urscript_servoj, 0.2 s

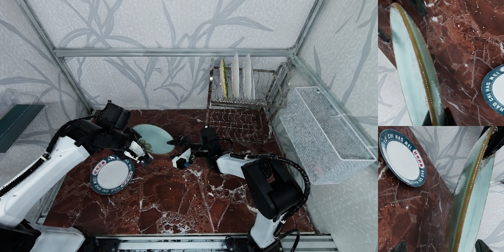R joints 27 105 52 33 -53 -77, 340 16 167, 15 97 -20, 49 10 86, 68. L joints -27 84 83 -60 2 103, 313 135 238, 41 -25 -88, -65 60 -47, 7. Camera -49 -59 799, 64 0 -77, 0 -100 0
servoj([0.4663, 1.8284, 0.9050, 0.5836, -0.9285, -1.3518]) # right
rq_move(72) # right
servoj([-0.4791, 1.4608, 1.4566, -1.0446, 0.0297, 1.8011]) # left
rq_move(236) # left

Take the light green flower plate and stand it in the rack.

servoj([0.4636, 1.8264, 0.9027, 0.6001, -0.9316, -1.3542]) # right
rq_move(255) # left
